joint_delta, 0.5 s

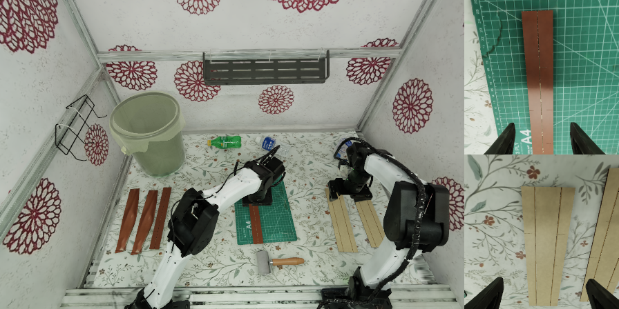R joints -11 103 74 -62 0 -4, 314 -365 79, 1 -1 -100, -11 -99 1, 87. L joints -48 131 111 -63 -7 -45, 333 -36 66, 19 -1 -98, -5 -100 0, 56. Camera -104 68 878, 64 -3 -77, -7 -100 -2

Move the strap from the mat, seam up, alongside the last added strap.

R500500500500500500501 L520569550453574495501
